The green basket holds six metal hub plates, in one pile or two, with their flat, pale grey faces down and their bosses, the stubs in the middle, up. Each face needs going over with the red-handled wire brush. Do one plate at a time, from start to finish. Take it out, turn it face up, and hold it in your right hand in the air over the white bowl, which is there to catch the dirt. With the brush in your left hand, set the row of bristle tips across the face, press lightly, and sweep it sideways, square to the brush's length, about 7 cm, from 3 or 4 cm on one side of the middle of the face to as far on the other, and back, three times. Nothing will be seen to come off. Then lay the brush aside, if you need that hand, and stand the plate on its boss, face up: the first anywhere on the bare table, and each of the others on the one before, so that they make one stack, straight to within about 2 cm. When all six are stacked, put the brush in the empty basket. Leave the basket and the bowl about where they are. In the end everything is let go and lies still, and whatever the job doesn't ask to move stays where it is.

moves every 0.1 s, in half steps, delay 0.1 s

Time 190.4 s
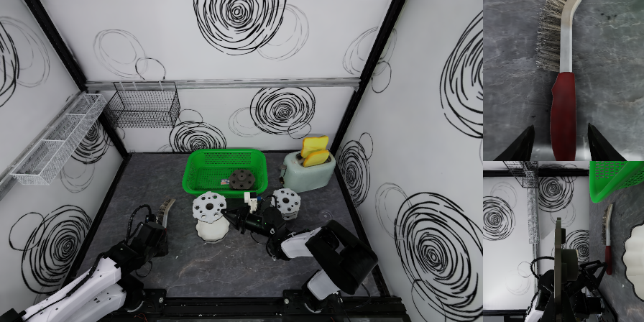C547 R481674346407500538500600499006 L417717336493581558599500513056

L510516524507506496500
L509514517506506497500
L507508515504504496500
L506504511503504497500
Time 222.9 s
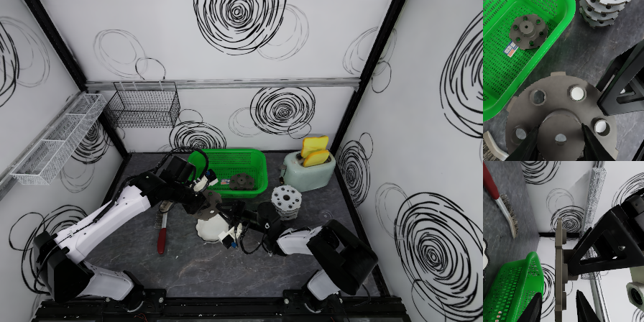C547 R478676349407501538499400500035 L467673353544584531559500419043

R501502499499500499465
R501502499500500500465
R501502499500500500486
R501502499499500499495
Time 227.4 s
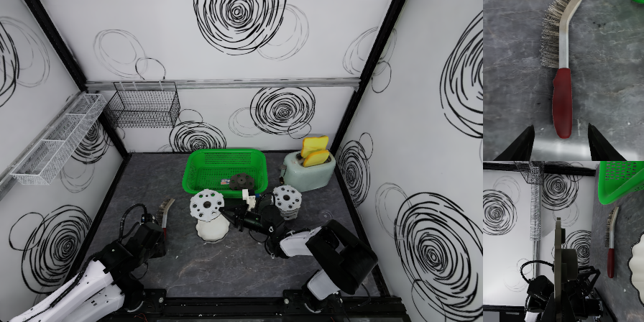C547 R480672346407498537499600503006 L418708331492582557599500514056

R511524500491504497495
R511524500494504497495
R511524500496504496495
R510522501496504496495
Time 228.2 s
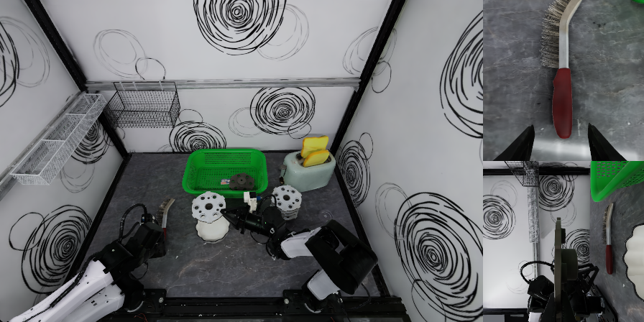C547 R481674346407500537499600499006 L418708331492582557599500514056

hold
hold
hold
hold
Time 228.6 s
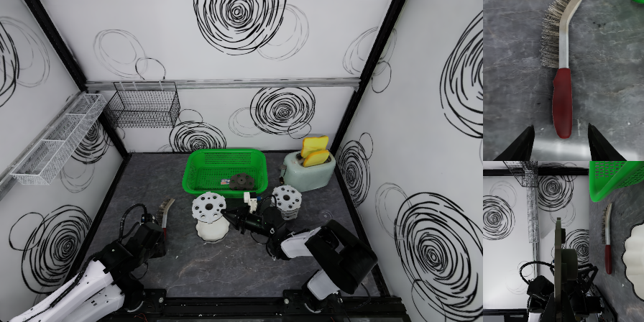C547 R481675346407500538500600499006 L418708331492582557599500514056

hold
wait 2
L505506513503502497500
L510510524507504496500
L511526532507504496500
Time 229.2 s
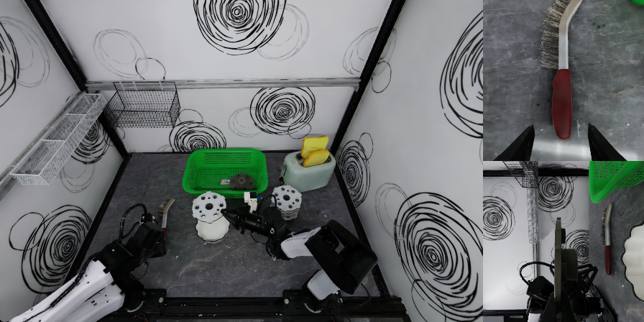C547 R481675346407500538500600499006 L418708333492581558599499515056

L512536534507506496500
L509542534504504496500
L509536531506504494500
L511526527506504494500
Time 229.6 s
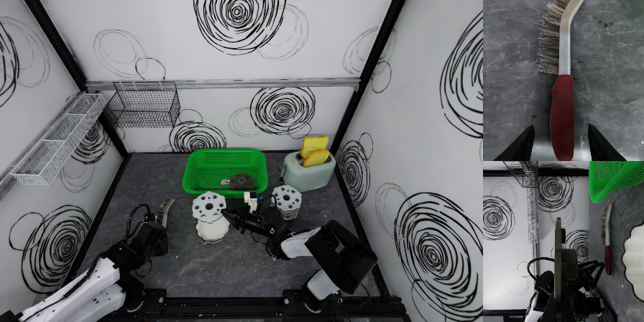C547 R481675346407500538500600499006 L417716336491581558599500515056

L510520521506506494500
L509518517504504496500
L506518511
L506516508
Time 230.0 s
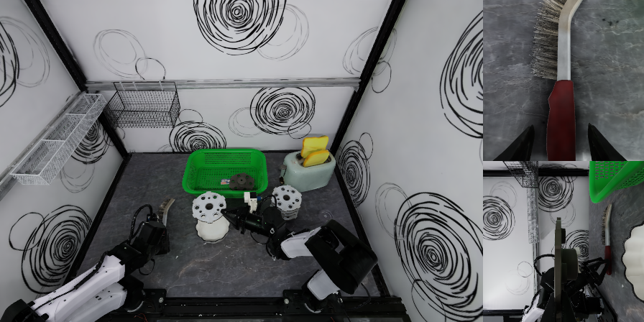C547 R481675346407500538500600499006 L417719338491581559599500515056

L504514504500502497500
L501514501497502497500
L500516497
L500516494496502499500
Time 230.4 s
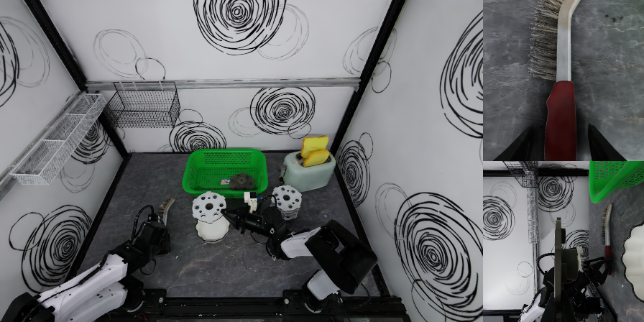C547 R481675346407500538500600499006 L417721339491581558599500515056

L501512496
L503508497
L504506498
L504504498
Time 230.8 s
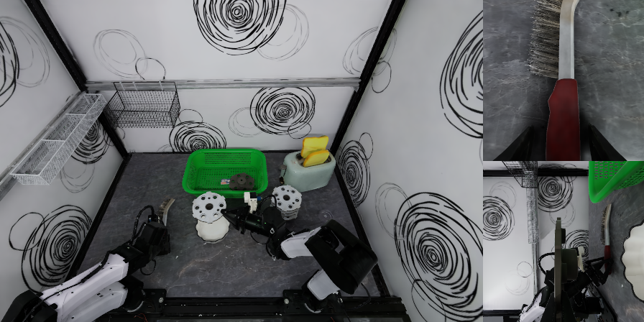C547 R481675346407501538500600499006 L416722338491581558599500515056

L503506497
L503506497
L503504497
hold
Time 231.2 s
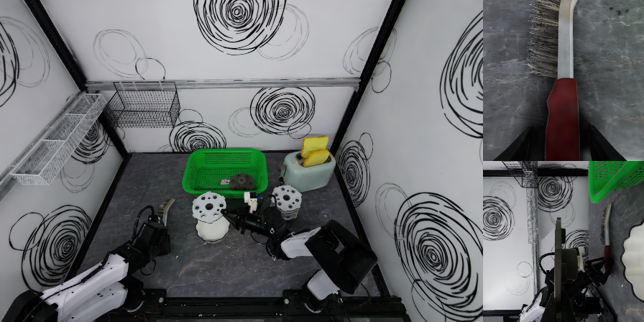C547 R481675346407501538500600499006 L417722338491581557599500515056

hold
L501502499499502499460
L501502499499502499460
L503502497499502499462
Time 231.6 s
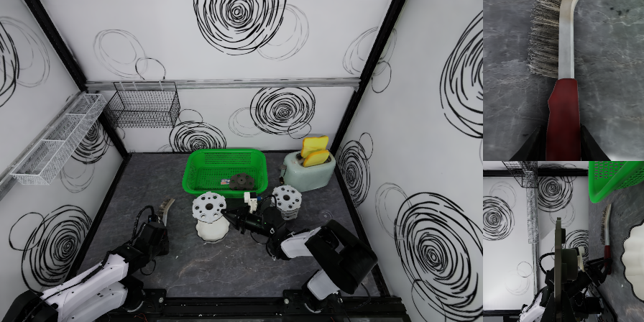C547 R481675346407501538500600499006 L417722338492581558599500515031

L503502497497502500470
L501502496499502501470
L501502496499500501470
L497492489494500503490
L492482479490498504490
L501448476493498499490
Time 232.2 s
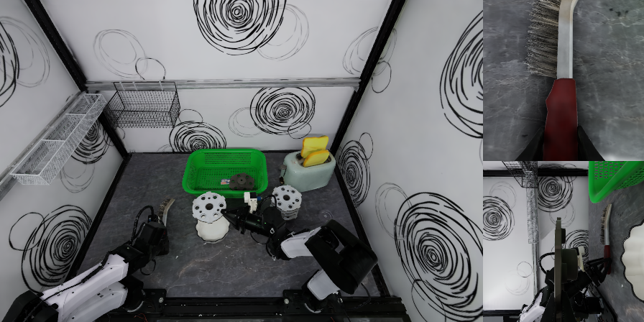C547 R481675346407501538500600499006 L417722338492582557599500514031

L508418477496498493490
L528390497511494466490
L544376517526488441490
L554376519529490426490
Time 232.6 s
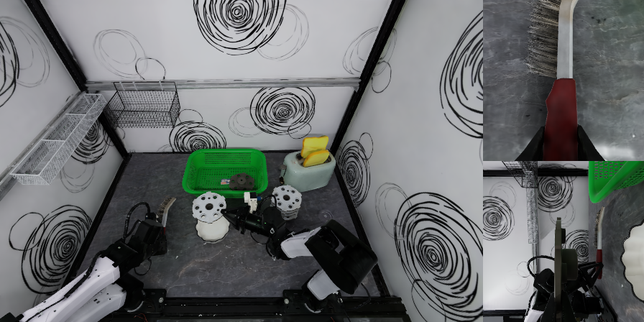C547 R481675346407501538500600499006 L421709336503581559598487512031

L558376514526494420490
L565364513525502419490
L574352510528508419490
L578338508531514419490
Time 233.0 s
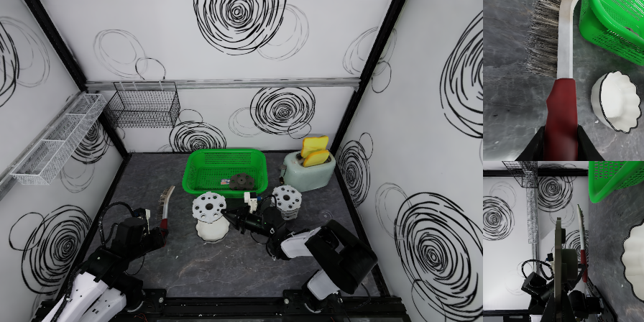C547 R481675346407501538500600499006 L429694336530568567586450511031

L581328505532518417490
L582318504532524417490
L585310501533528416490
L583310491529534414490
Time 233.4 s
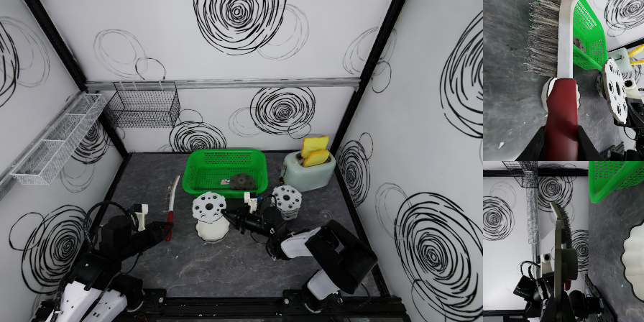C547 R481675346407501538500600499006 L440678335557548566563423502031

L582314481526538415490
L576328470517544416490
L570342462510548421490
L560380458497550431490
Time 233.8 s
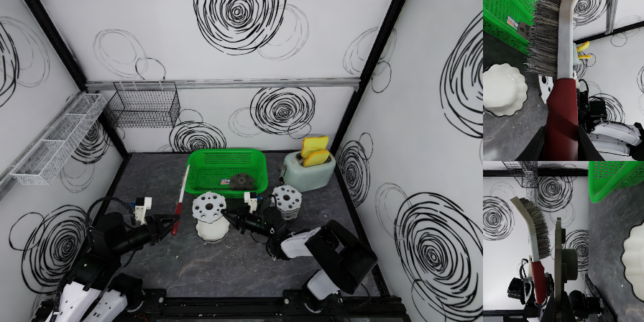C547 R481675346407501538500600499006 L452660332581521554529405493031

L551420458485550441490
L536456468482538458490
L525476480484528471490
L512468487497516480490
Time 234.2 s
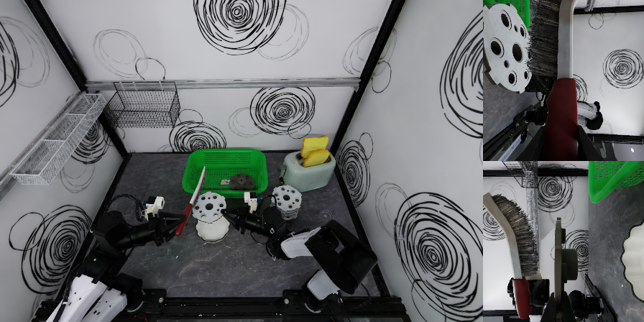C547 R481675346407501538500600499006 L458658327593509535507400506031

L507462493508508486490
L501456496514504488490
L499458499517500491490
L499464499515500493490
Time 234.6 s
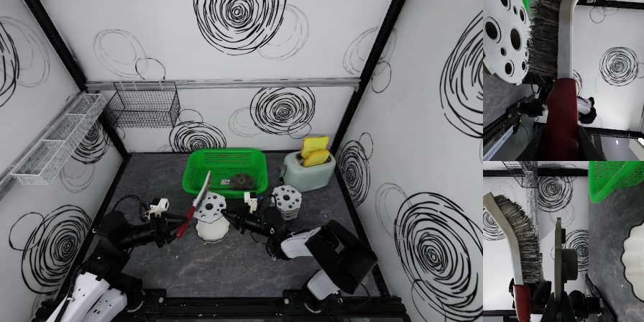C547 R481675346407501538500600499006 L459657326595507531504401510031

L499466501515498493490
L499468501514498494490
L499474501513498495490
L499482501508498497490
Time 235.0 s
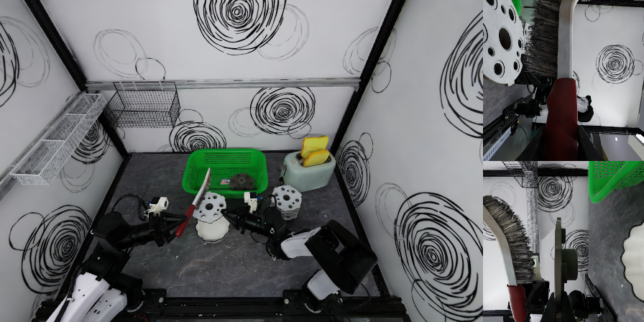C547 R481675346407501538500600499006 L459654326595503531502400505031

L499488501
L499492501
L499496501
hold
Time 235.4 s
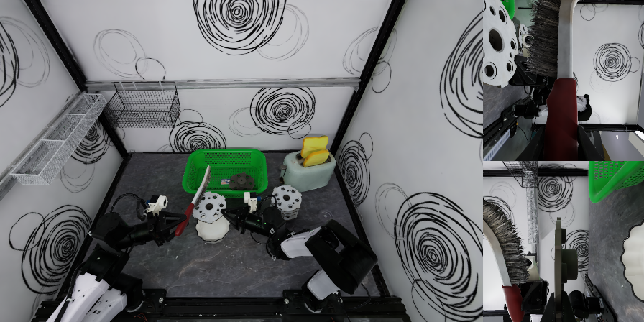C547 R481675346407501538500600499006 L459653326595502531501400503031

hold
L496522502499500501490
L492546503496500502490
L486576506489500503490
L486598506482500505490
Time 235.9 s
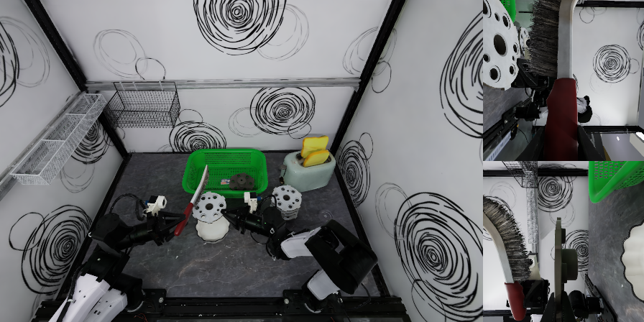C547 R481675346407501538500600499006 L458657327594502534501400504031

L494572500485502505490
L496558496480502503490
L497552494472502503490
L499546499476500502490
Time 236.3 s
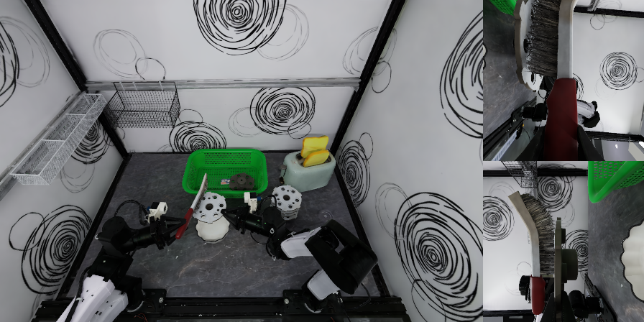C547 R481675346407501538500600498006 L456665328594506535502401510031

L503540503480498503490
R500494500 L531538494485504505490
R500494500 L556536485487512505490
R500492500 L576536476486520506490
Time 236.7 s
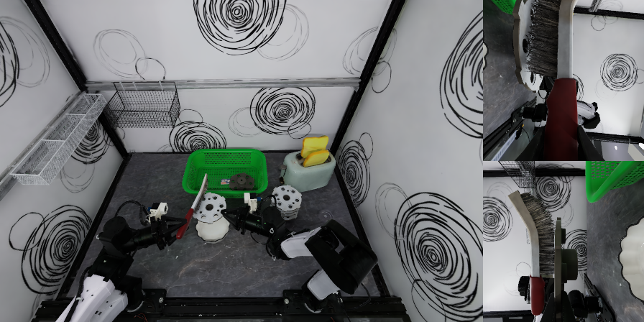C547 R481676346407502538501600497006 L460665327595506532503401511031

R500492500 L577538474486522506490
R500490500 L552536486486512506490
R500488500504500504495 L536538485485510507490
R500488500504500504495 L529540481480512509490
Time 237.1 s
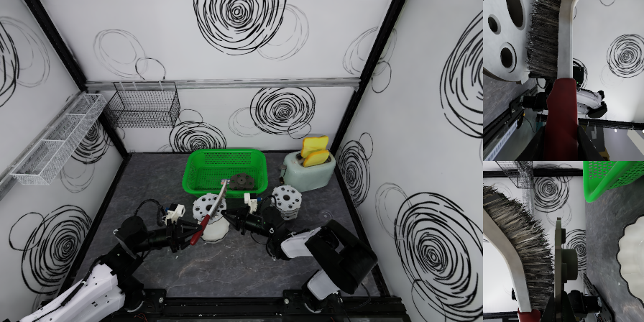C547 R481676346408503538502600496006 L470666323598506521504401510031

R500488500504500504495 L511544483478508512490
R500490500 L493548485475506512490
R500490500 L462546494473498511490
R500494500 L441548501471494511490
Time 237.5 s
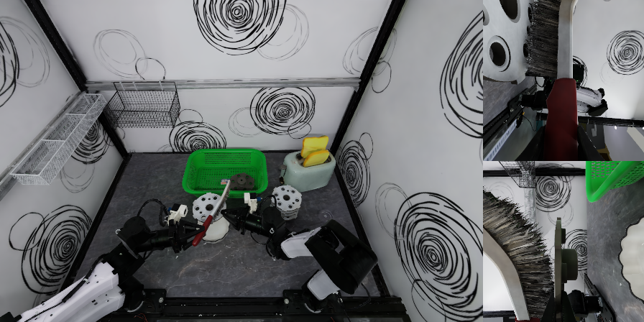C547 R481675346407501538500600498006 L470665322598505520504400509031

L427548513473486508490
L427546519475484506490
R499506501 L442546517476484505490
R499508501 L456544514477488503490
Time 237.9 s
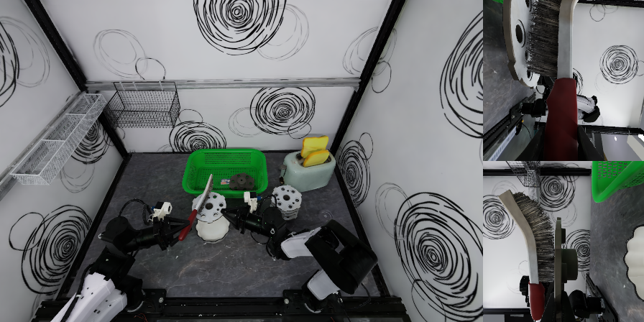C547 R481674346407499538499600500006 L457664328594504533501400508031

R499508501 L489544506480494503490
R500508503 L510542501482498505490
R500506503 L542540491485508505490
R500506500 L563540483485514505490
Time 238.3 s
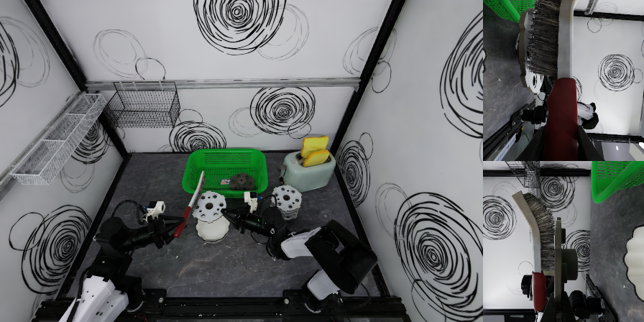C547 R481674346407499538499600499006 L457664328593504536502400508031

R500506500 L577540474483520506490
R500504500 L579540473485522507490
L551538485486512506490
L537540488483510509490
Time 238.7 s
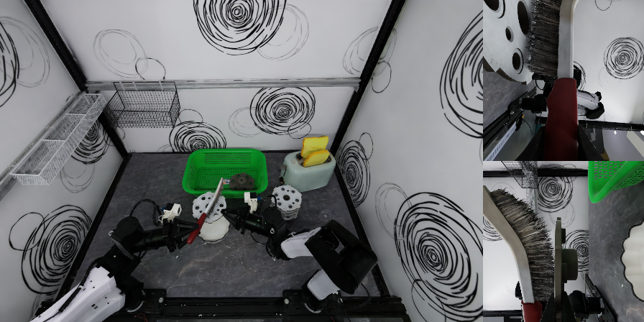C547 R481675346408501538500600498006 L469665323598505521504400509031

L529542484482510510490
L512544484478508512490
R499496499 L494548486475506512490
R499496499 L460546495473500511490
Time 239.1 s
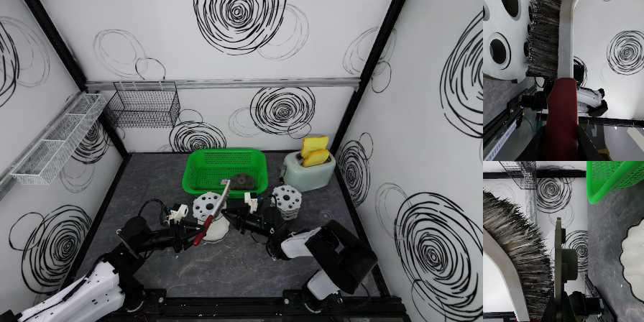C547 R482675346408501538500600497006 L472666322598505520504400508031

R500496500 L439546503473494511490
L427544513473486508490
L427544516476484505490
L442542514479486505490
